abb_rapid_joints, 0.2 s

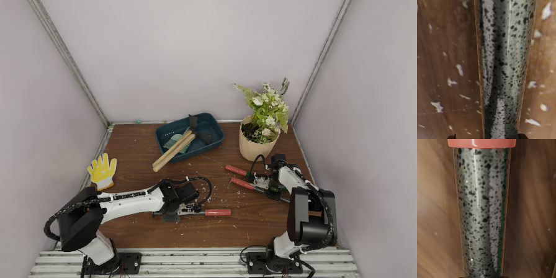R joints -7 89 50 -46 2 -71, 268 -344 26, 10 -5 -99, 89 -44 12, 22. L joints -57 96 58 -51 -16 32, 189 98 36, 23 15 -96, -97 0 -24, 39. Camera -127 -70 883, 65 1 -76, 0 -100 -1
T_ROB_R: MoveAbsJ [-6.6,89.0,50.0,-45.6,2.4,-71.2], vmax, fine, tool0;
T_ROB_R: g_MoveTo 21.5;
T_ROB_L: MoveAbsJ [-57.4,96.1,57.7,-51.2,-16.0,31.7], vmax, fine, tool0;
T_ROB_L: g_MoveTo 38.7;

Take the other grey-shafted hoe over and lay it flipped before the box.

T_ROB_R: MoveAbsJ [-6.8,85.4,50.2,-46.3,2.4,-71.3], vmax, fine, tool0;
T_ROB_R: g_MoveTo 0.0;
T_ROB_L: MoveAbsJ [-57.5,93.7,57.7,-51.9,-15.2,31.6], vmax, fine, tool0;
T_ROB_L: g_MoveTo 39.9;
